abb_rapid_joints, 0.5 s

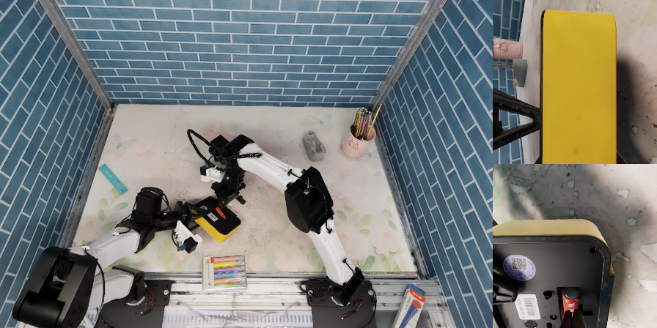R joints 45 133 116 -76 -30 -5, 257 60 73, -39 32 -86, 64 -58 -50, 0. L joints -14 71 15 12 47 109, 216 121 63, 28 -83 -48, -42 35 -84, 41. Camera -98 -5 909, 52 -2 -85, 0 -100 2
T_ROB_R: MoveAbsJ [44.7,133.0,115.7,-75.9,-29.6,-5.4], vmax, fine, tool0;
T_ROB_R: g_MoveTo 0.0;
T_ROB_L: MoveAbsJ [-14.3,71.0,15.0,12.1,47.1,108.6], vmax, fine, tool0;
T_ROB_L: g_MoveTo 40.8;

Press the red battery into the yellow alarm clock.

T_ROB_R: MoveAbsJ [45.3,132.9,115.3,-75.5,-29.2,-5.1], vmax, fine, tool0;
T_ROB_L: g_MoveTo 0.0;
